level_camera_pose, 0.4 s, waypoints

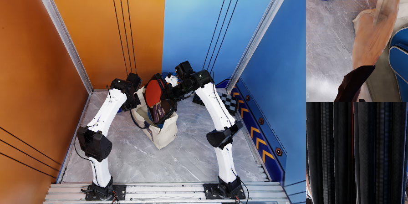R 58 573 516, -62 77 19, 78 55 30, 41. L -130 643 515, -4 95 32, 93 -8 37, 5. Camera 879, -1 76 65, 100 1 0
R515643379438577519578555530041 L468661379496595532593492537005

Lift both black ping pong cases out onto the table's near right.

R519633383429566525571567523000 L467661379496595532592491537000
